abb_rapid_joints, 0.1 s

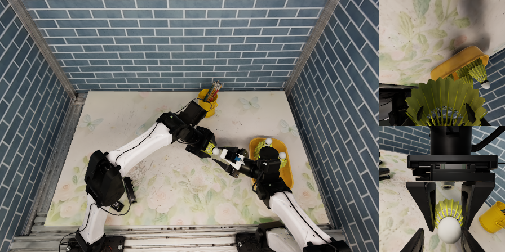R joints 7 57 22 17 -47 -36, 271 -145 191, 54 81 -21, 81 -44 38, 43. L joints -47 121 113 -51 26 -106, 306 -120 173, -1 -63 -78, 80 -48 37, 47. Camera -107 -22 926, 57 -2 -82, -2 -100 1
T_ROB_R: MoveAbsJ [7.4,56.5,22.2,16.7,-47.4,-36.5], vmax, fine, tool0;
T_ROB_R: g_MoveTo 42.7;
T_ROB_L: MoveAbsJ [-46.6,121.1,112.5,-51.4,26.2,-105.8], vmax, fine, tool0;
T_ROB_L: g_MoveTo 47.1;

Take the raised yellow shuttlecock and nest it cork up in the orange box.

T_ROB_R: MoveAbsJ [9.4,59.1,22.6,21.8,-43.9,-33.6], vmax, fine, tool0;
T_ROB_R: g_MoveTo 42.6;
T_ROB_L: MoveAbsJ [-46.6,121.1,112.5,-51.4,26.3,-105.8], vmax, fine, tool0;
T_ROB_L: g_MoveTo 40.4;
